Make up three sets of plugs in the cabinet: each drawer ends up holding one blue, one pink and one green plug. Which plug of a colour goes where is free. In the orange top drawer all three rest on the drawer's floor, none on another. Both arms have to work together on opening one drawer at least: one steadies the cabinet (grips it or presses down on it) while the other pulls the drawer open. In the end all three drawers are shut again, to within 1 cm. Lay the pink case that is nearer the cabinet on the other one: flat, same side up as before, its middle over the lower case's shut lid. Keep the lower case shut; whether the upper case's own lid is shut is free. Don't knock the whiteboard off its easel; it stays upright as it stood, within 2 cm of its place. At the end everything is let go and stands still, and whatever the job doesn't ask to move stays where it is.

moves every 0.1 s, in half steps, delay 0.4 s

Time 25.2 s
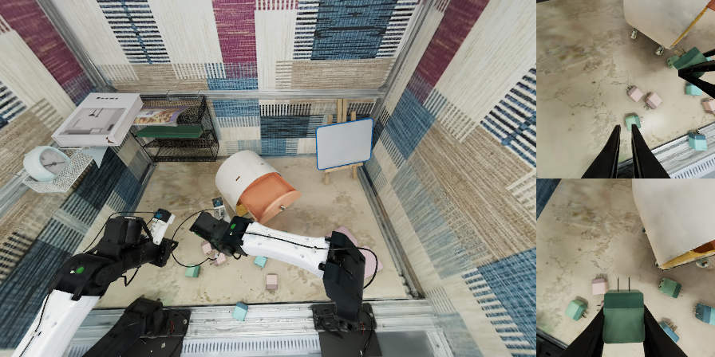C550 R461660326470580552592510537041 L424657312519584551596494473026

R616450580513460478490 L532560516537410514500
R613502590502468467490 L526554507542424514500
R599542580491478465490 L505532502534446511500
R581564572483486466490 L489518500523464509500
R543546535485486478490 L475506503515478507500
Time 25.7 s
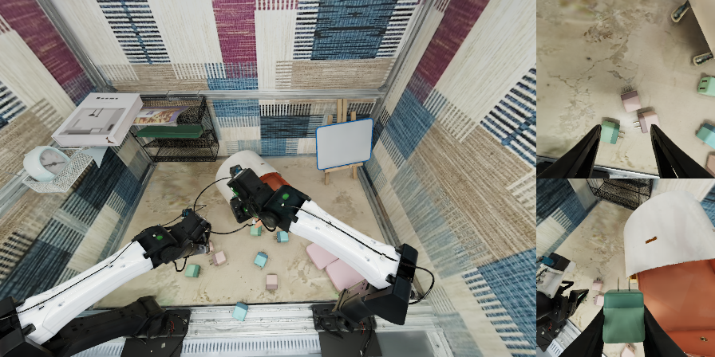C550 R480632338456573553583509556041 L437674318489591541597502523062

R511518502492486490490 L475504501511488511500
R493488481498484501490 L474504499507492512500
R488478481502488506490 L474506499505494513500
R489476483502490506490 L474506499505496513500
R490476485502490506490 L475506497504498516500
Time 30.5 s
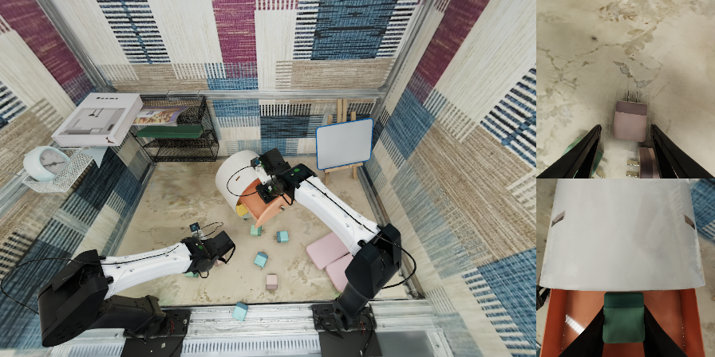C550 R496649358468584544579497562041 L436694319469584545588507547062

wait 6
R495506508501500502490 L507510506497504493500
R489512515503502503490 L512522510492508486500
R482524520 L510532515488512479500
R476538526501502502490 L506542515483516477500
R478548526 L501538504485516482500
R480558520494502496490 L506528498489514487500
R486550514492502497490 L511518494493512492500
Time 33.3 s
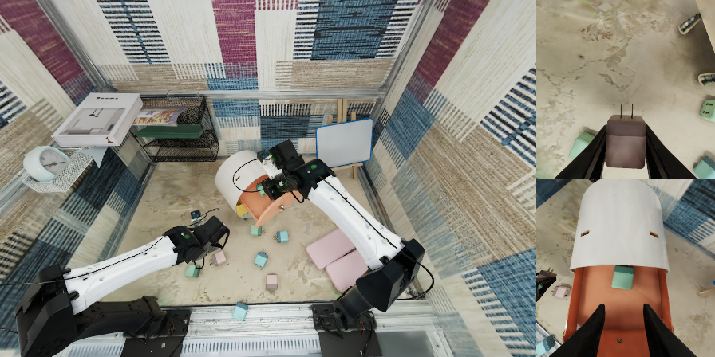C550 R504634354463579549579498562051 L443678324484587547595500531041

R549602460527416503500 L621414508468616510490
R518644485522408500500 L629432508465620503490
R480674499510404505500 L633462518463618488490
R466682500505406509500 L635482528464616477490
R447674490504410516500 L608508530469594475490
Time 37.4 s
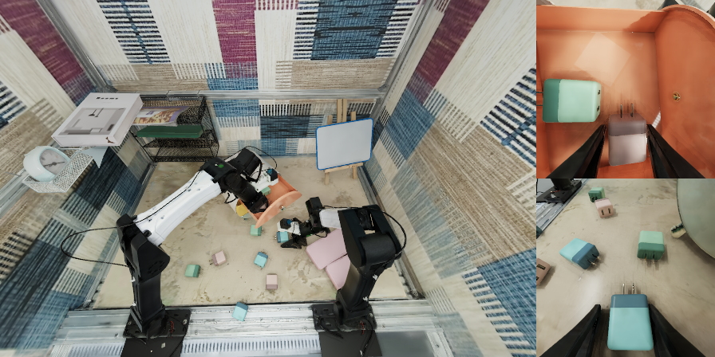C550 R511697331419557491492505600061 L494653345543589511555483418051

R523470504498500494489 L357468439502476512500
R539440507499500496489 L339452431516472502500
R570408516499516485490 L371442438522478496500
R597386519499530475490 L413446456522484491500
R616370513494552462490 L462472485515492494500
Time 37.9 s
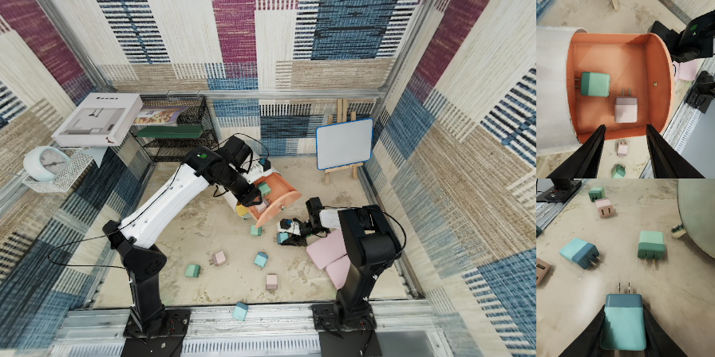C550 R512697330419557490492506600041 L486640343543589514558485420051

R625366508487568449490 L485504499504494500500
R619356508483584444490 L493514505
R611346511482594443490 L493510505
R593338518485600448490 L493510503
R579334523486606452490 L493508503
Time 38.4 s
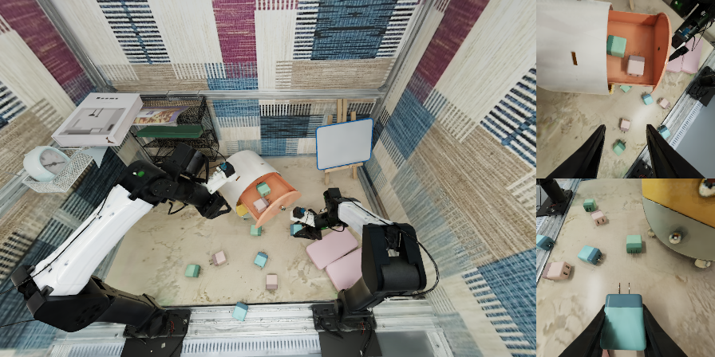C550 R526679333424565503510508599041 L466630332543586526565490425051

R549342539491608459490 L494506502
R529348553495610464490 L494500502
R488392580496604467490 L496498500
R459434601498600471490 L497496499
R423500602498582471490 L499496496
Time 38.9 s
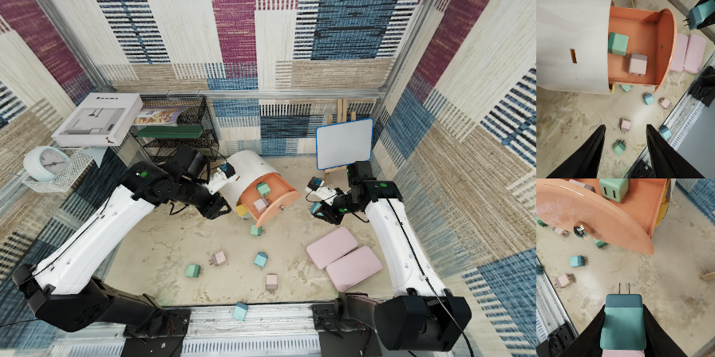C550 R541648337452582529556503583041 L466632332542587526566490425051

R404536596501570470490 L499494496
R406558574504552471490 L499494496
R408560561510538475490 L499494498
R454528543515530484490
R491492538521524492490
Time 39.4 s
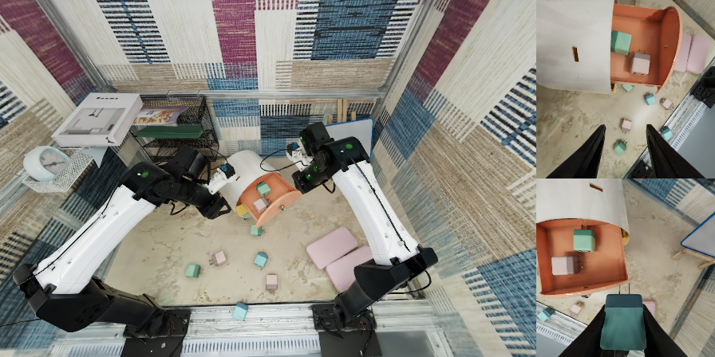C550 R525630352487592537587492549041 L465632333541587527567491426051

R515466535525520497490
R520458535525516499490
R517462534523512500490
R515464533523510500490
R511468530521508498490
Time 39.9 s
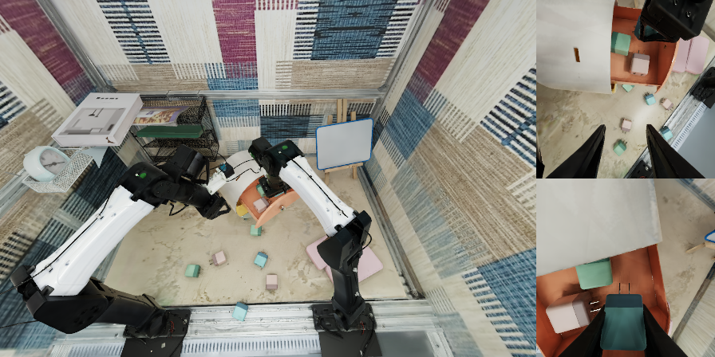C550 R508645356505595530590483539041 L465632333542587527567491426051

R507474523517506500490
R503480514511502502490
R500488506507500502490
R501492502
R501496497
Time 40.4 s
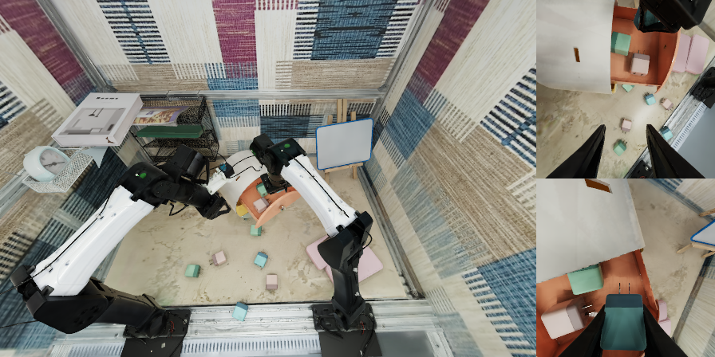C550 R510642359507593536592480533041 L465632333542587527567491426051

R500500496
R500502496
R499506496
R499508496
R499508496
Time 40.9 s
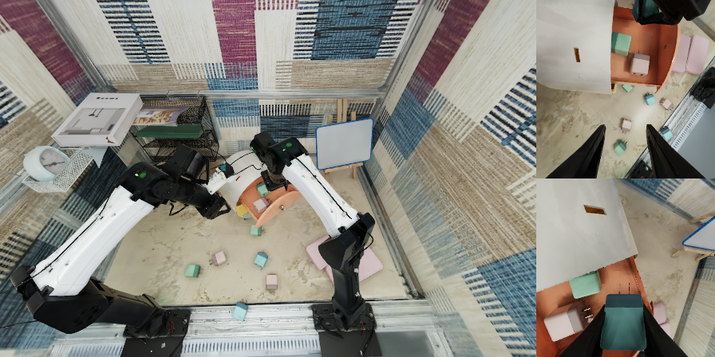C550 R510640361507591540593479531041 L465632333542587528567491426051

R499506498
hold
hold
hold
R498514505501500502490
R494526511503502503490
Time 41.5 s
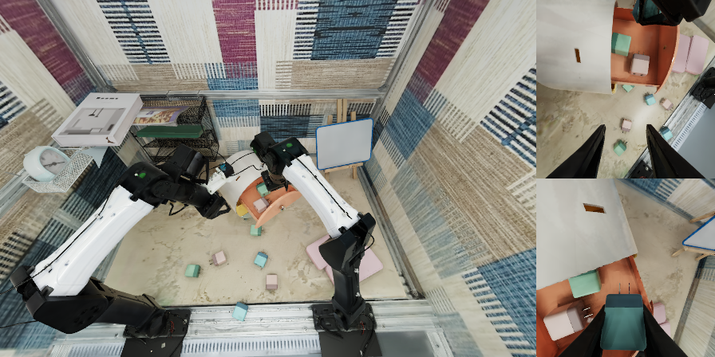C550 R510640360507591540593479531041 L465631333542587528567491426051

R496544512
R498550516504500505490
R499544513506498504490
R497534514507498506490
R494514513507498508490
R495512508
R496510506499500503490
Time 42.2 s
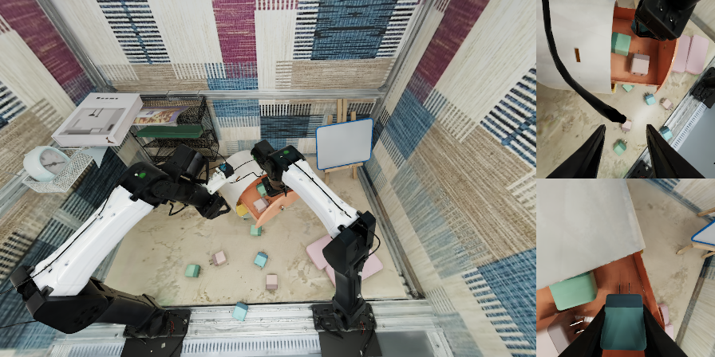C550 R511649360509592537592478532041 L465632333542587528567491426051

R499510503
R502508499496502500514
R501508497496502500510
R502488495495502498506
R501468491493500498500
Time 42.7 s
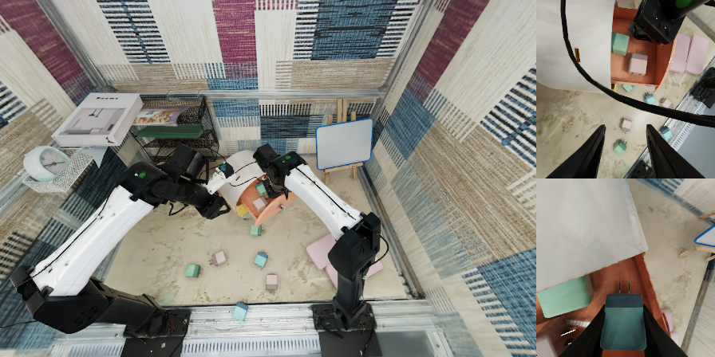C550 R511651361507591541593479531041 L465632333542587527567491426051

R495436491502502506500
R488424490509504512500
R479434467517498528500
R470436449528490545500
R474430414538470556500
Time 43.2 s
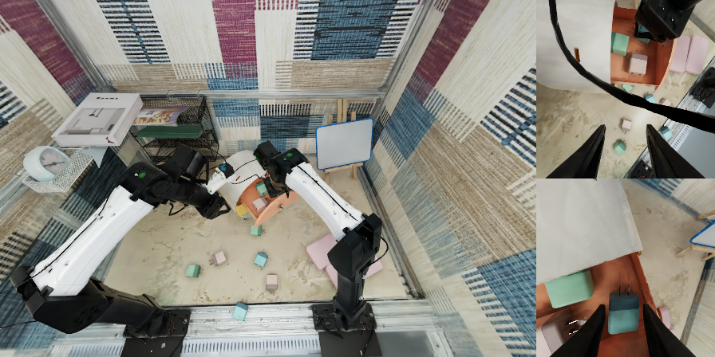C550 R511646361506591542593479531050 L465632333542587527567491426051

R471414402549452562500
R474426405557440560500
R475446411560432552500
R484502442556442541500
R492540467551454532500
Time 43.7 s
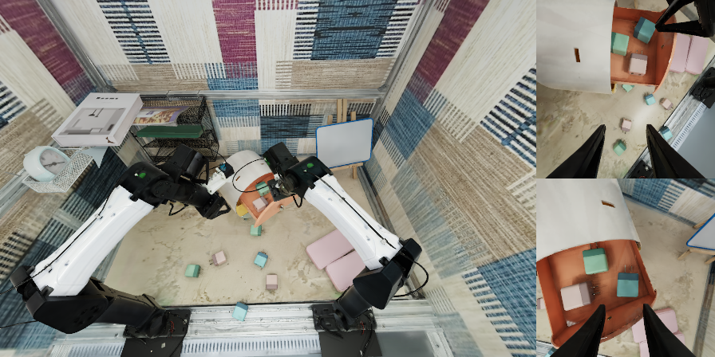C550 R512636349488584553593492535050 L465632333542587527567491426051

R502558499534474521500
R504552516521488516500
R491510523518492513500
R483488517515492511500
R481474512512492510500
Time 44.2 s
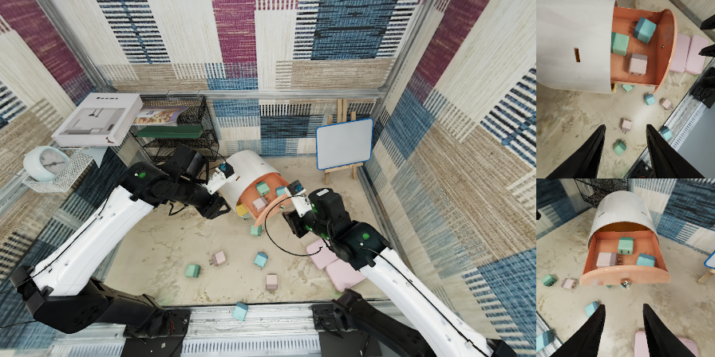C550 R517639330452560564581500559050 L465632333542587527567491426051

R484476508510494509500
R485484506507494506500
R484488504504494505500
R489492504503496503500
R493496503
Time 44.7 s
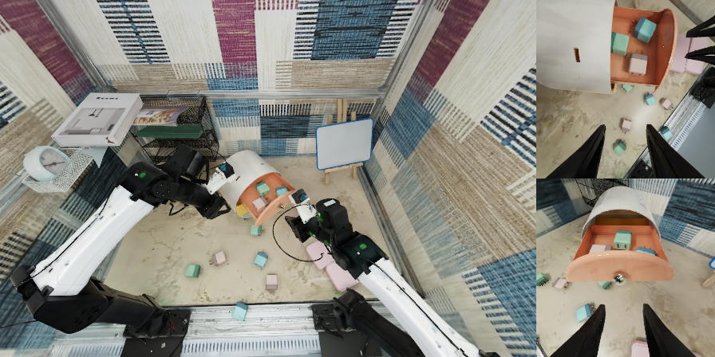C550 R519645332449554567580500561050 L465632333542587527567491426051

R496500501
hold
hold
hold
R489506517503502503500
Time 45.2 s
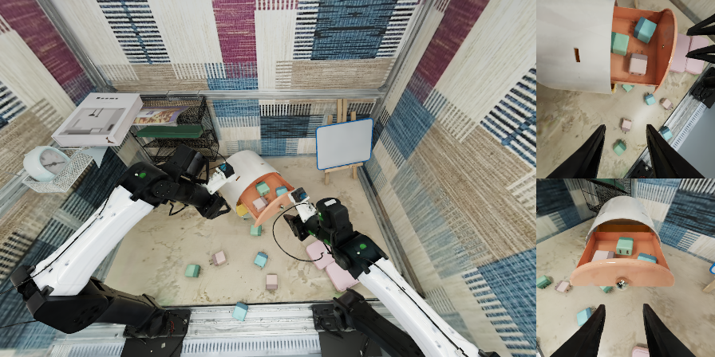C550 R518643333447551568579500562050 L465632333542587527567491426051

R480510531507506508500
R462514553513506512500
R451514568519506516500
R441494582526508522500
R440478589532508527500
R436456595535508530500
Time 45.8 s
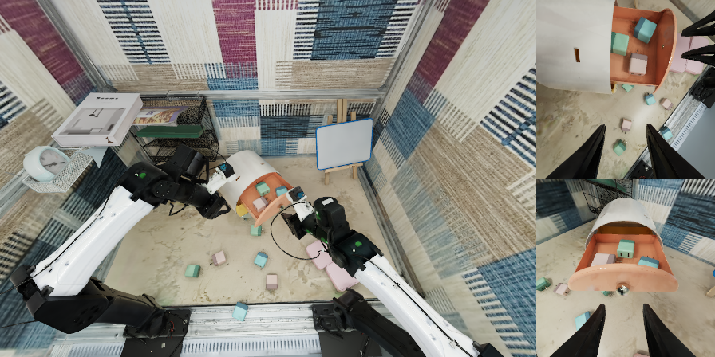C550 R515645335446550568578500563050 L465632333542587527567491426051

R436448595536508531500
R441452587530508527500
R447450580524506523500
R459446567518506519500
R468452555512506515500
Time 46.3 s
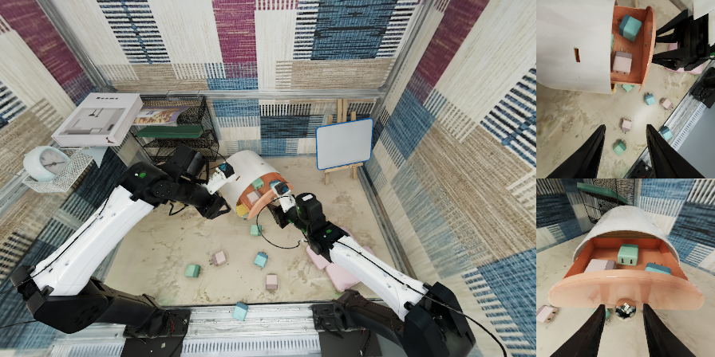C550 R503651349442539572578500563050 L465632333542587527567491426051

R478462538508506510500
R486472525505506507500
R493484515504504505500
R497490510
R512508487496502500500
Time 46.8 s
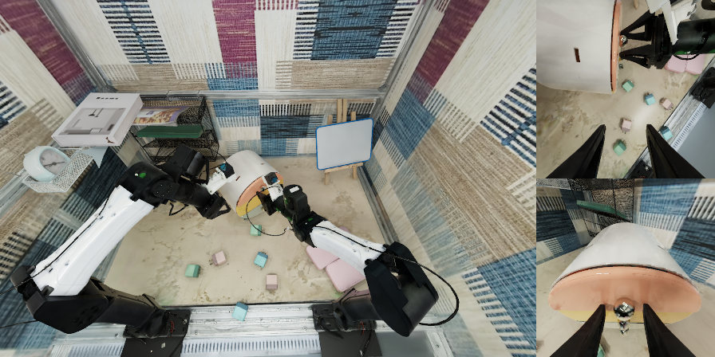C550 R493650362440528575578500563050 L465632333542587527567491426051

R528526466488502496500
R572550443478508483500 L506514504509514512500
R609564431472516470500 L511530511516526524500
R644564417462520457500 L536570516528556551500
R665570411452522448500 L559604520539580573500
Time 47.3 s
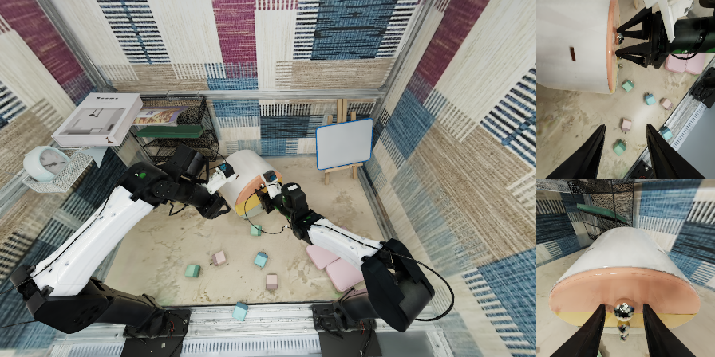C550 R493649362440528575578500562050 L465632333542587527567491426051

R663550395451516450500 L582630518538592584500
R654536377449510455500 L587642520535592587500
R633514366453508467500 L571652529524576579500
R613494365457506478500 L554658535514560570500
R575496399469504486500 L526628541506538549500
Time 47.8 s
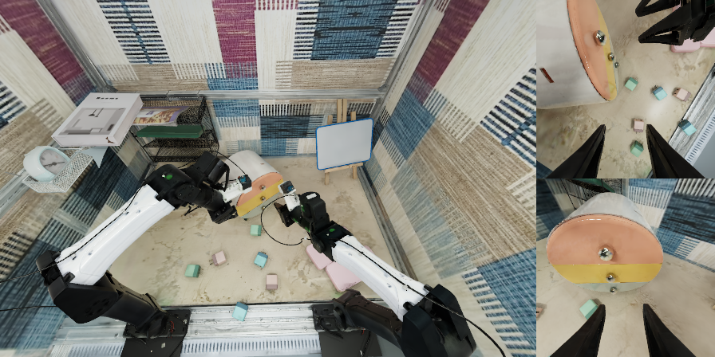C550 R514654349452547574583496556050 L473642333530592526543511410051

R545506432477502491500 L505600541502520533500
R517516459483498494500 L496548529503510518500
R508514476486498497500 L495512521505504509500
R505506485491500499500 L496494512506502504500
R505500490 L495494508506502504500
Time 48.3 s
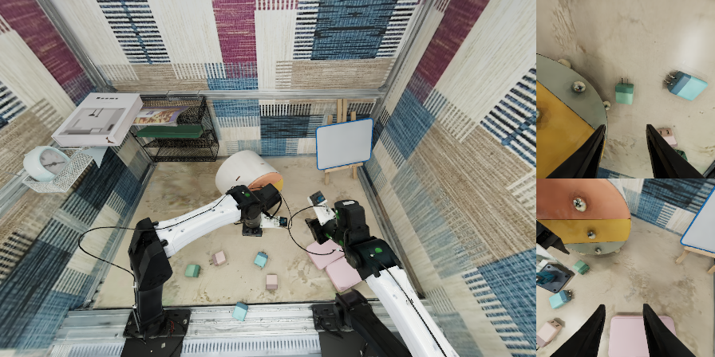C550 R538650331467565569587492549050 L486675335498598521492521403051

R503496492 L493498505504502505500
R504496494 L493498505504502505500
R503496497 L494498502
R503496497 L496498501
hold
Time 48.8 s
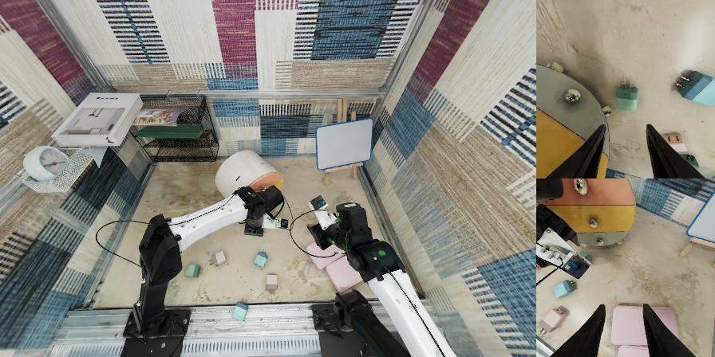C550 R538652327467569565586493551050 L487679337495598522489521403051

hold
hold
hold
hold
L496516500498494501500
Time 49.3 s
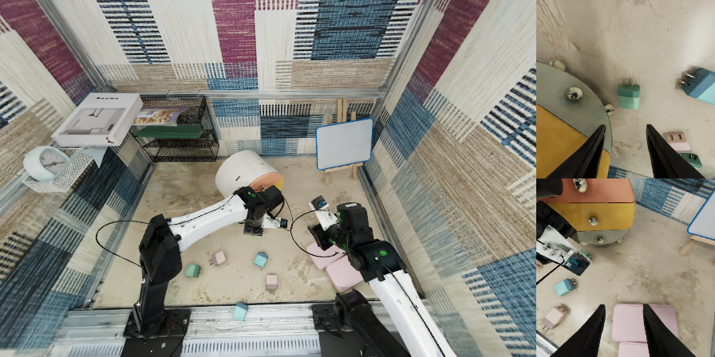C550 R539652326468570564586494551050 L486679338493597523488522403051

L493532503498486501500
L493548505498484501500
L492564507498484501500
L492572507499490503500
L493570509498494501500
L497564510
L497560510
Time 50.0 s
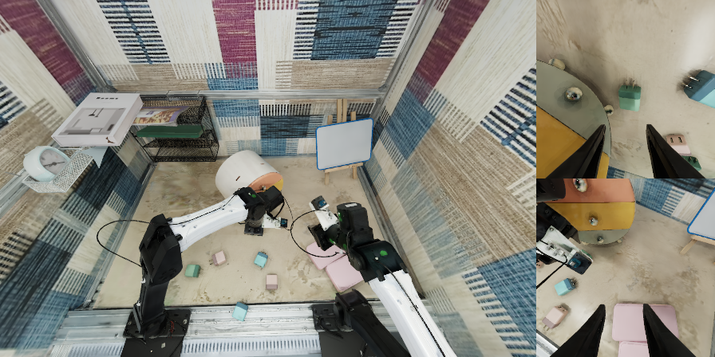C550 R539652326468570564586494551050 L486681339493597523491523403051

L498560507
L498562505498500501500
L497552503
L494544502
L496528501
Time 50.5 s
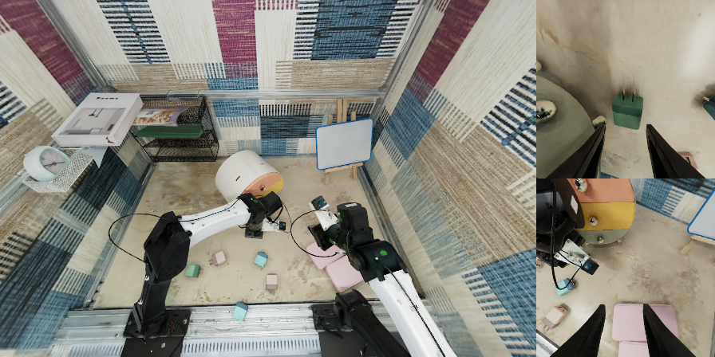C550 R539652326468570564586494551050 L485691340492597523493522403051

L499518503
L499514503498500501479
L501510504500500500479
L501508504500498500487
L501508504500498500487
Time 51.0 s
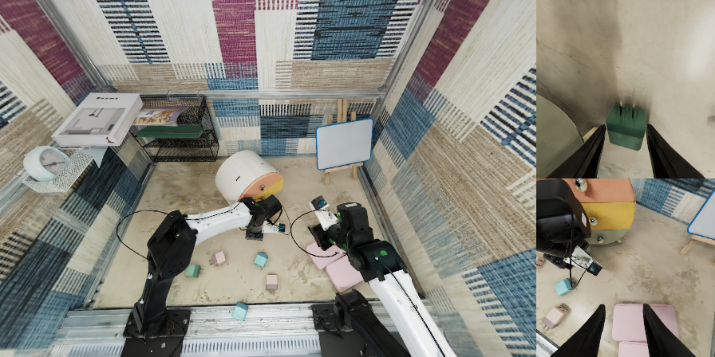C550 R539652326468570564586494551050 L485697341492597523493523403051

L496494495496498501487
L488480485493498505490
R481496539513500506500 L485452472493496505490
R463492578526502512500 L481426460495496504490
R431500612537498518500 L451424438497490497490
R407514625541496523500 L426424417497486486490
R393514613545492528500 L388420419501472474490
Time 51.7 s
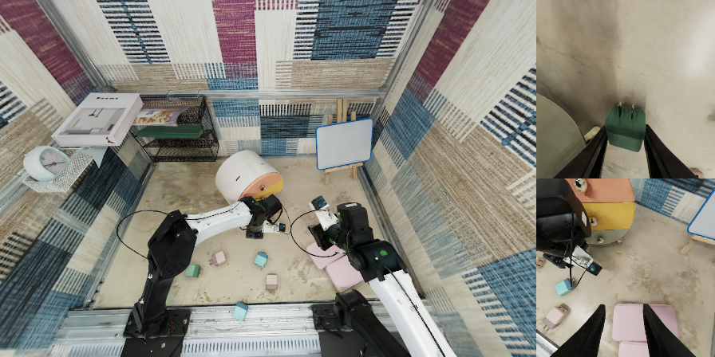C550 R539652327468569564586494550050 L484696341491597522493522403043

R388500600550492535500 L371416438505458464490
R390486572553490538500 L374412467513444455490
R391484550552490540500 L382408487517438449490
R405498521539490534500 L426432496514454458490
R420512503528490530500 L463458499510472470490
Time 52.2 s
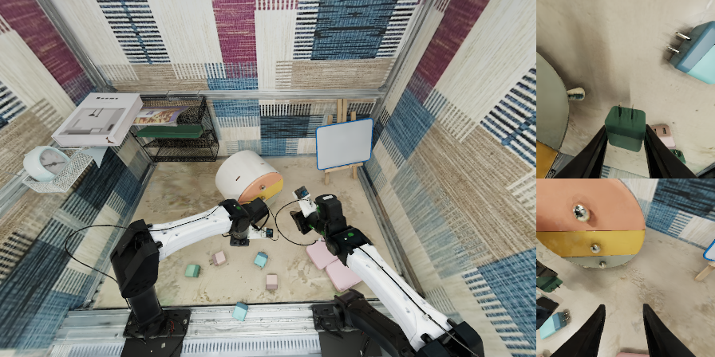C550 R523658345457556570584496555050 L469684328491598519500520402043

R455500500521496522500 L495488498502488484490
R482488503516500515500 L506506493498494490490
R499480503512504508500 L508506493499496492490
R504490500508504503500 L509504495499496492490
R505504496 L509504495499498492490
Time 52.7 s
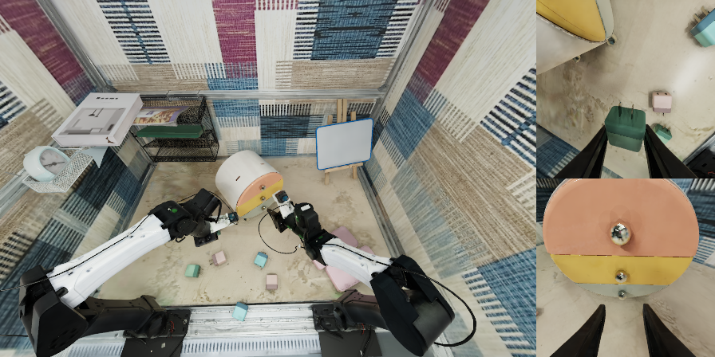C550 R504664351441535573578500563050 L448667327505595530534527410043

R505506496 L507504497499498492490
R505510496 L507502497500498494490
R505510496 L506498500
R503506497 L504494500
R501504497 L500496500
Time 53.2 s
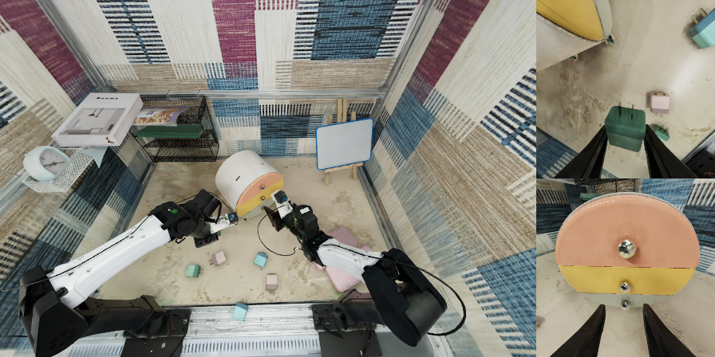C550 R501662352439526575577500563050 L449668326506596529535525410043

hold
hold
hold
hold
R487490518503500503500
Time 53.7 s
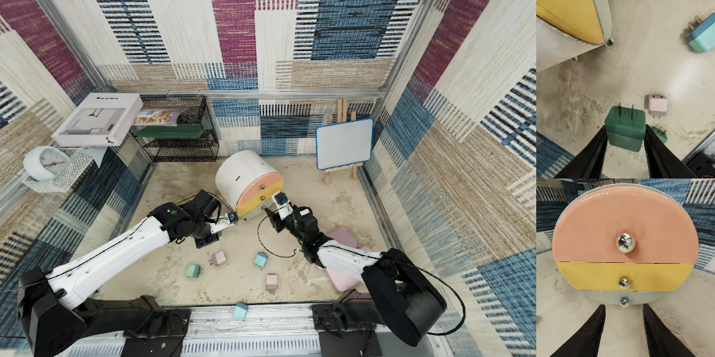C550 R501663351440527575578500562050 L449668325508595529537524410043

R473482536506500504500
R459488554506500504500
R450492564506502504500
R457496555
R466500545503502503500
R478496532
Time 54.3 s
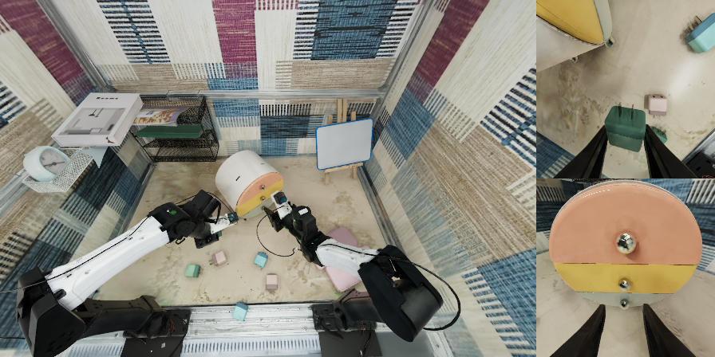C550 R500663353440526575578500562050 L449668325508595529537524410043

R485492523
R490496514501500502500
R495500508
R496506506498500501466
R496508506497500499466
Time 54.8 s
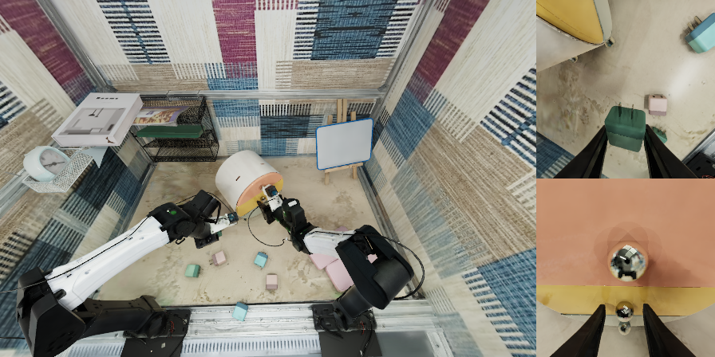C550 R493665361440526576578499562050 L449668325508595529537524410043

R496510506497500499482
R495508504497500499493
R508520488492498495493
R521530471486496490493
R540534442482496486490
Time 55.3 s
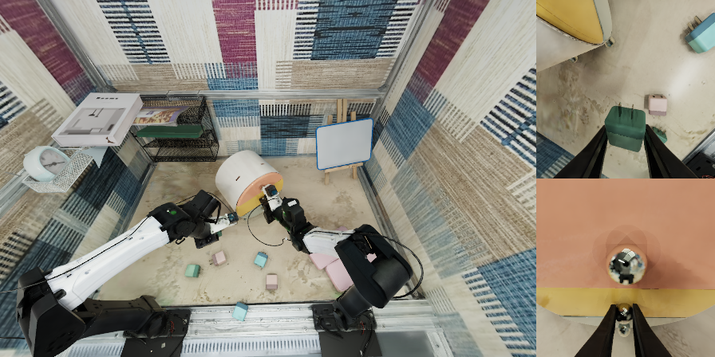C550 R493665361440525576579499562023 L449668325508595529537524410043

R556536421478494483490
R563538412476494481490
R563536412476494481490
R555534419477492483490
R549532426479492484490
R534528442482492487490
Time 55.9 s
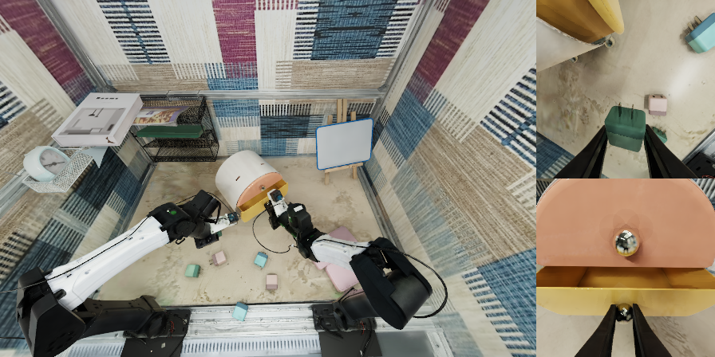C550 R500665353441529576579499562023 L449668325508595529537524410043

R525524454485492489490
R513524472488494490490
R506524481488494492490
R502522489491494493490
R501520491492496495490
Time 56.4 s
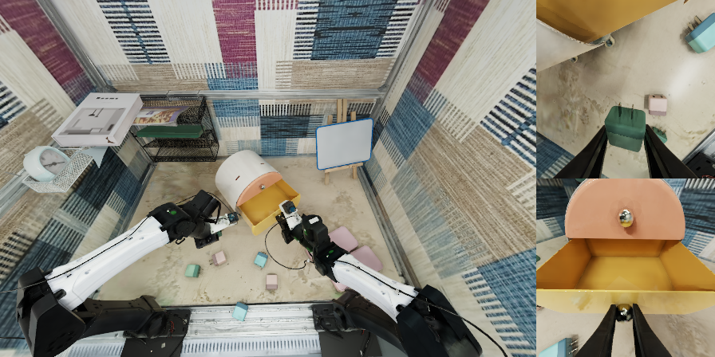C550 R510664341443536574579499562023 L449668325508595529537524410043

R502518493492498497490 L506472489493482503490
R502516495492498497490 L513442478485466506490
R504524488489496494523 L554400495483448496490
R507534480485492489523 L585378510486436486490
R514522458488486481516 L611402539488444481490
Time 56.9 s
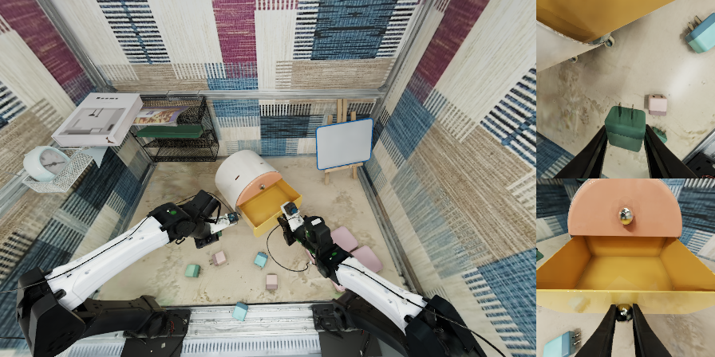C550 R511664339443537573579499562023 L449668325508595529538524410043

R521506438491482478500 L622432556490454480490
R502486416506458453500 L618482562494476496490
R479482399515436428500 L614514564497492508490
R445494388520410407529 L583532539495502515490
R432506384523394397529 L553536521496504517490
